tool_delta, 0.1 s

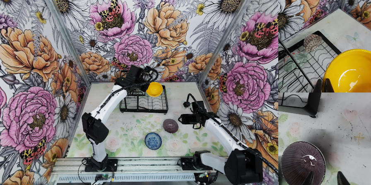R 306 773 395, -30 87 39, 95 26 16, 33. L 58 569 549, 58 61 54, 72 -7 -69, 4. Camera 892, 0 77 64, 100 0 0

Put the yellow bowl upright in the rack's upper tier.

R492497505502498500501 L526435464507503497496
